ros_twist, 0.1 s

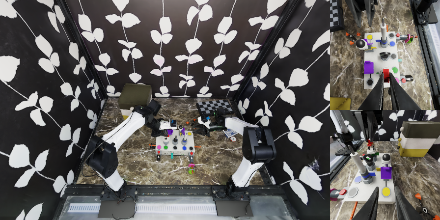R 332 -127 142, 3 94 -33, 100 -3 0, 33. L 273 53 187, -4 -57 -82, -100 8 -1, 13. Camera -118 68 886, 63 -1 -77, 0 -100 1

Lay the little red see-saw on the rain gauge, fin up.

right_twist: {linear: {x: 0.000, y: 0.000, z: 0.000}, angular: {x: 0.00, y: 0.00, z: 0.00}}
right_gripper: {position: 0.034}
left_twist: {linear: {x: 0.000, y: 0.000, z: 0.000}, angular: {x: 0.00, y: 0.00, z: 0.00}}
left_gripper: {position: 0.000}
